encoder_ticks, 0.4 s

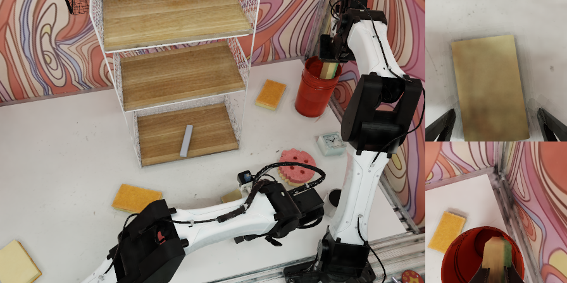R joints -20 125 122 -52 1 -2, 523 -498 193, 53 -21 -82, -33 -94 3, 10. L joints -79 146 126 -67 -28 -88, 170 -170 26, 46 6 -89, 16 -99 1, 94. Camera -123 -9 789, 58 -12 -81, -22 -98 -1
1824,3474,3437,1461,2060,2029,10,1146,3711,3478,1280,1732,1050,94

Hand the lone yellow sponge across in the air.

1840,3528,3420,1485,2094,2024,0,1152,3730,3469,1294,1733,1065,53
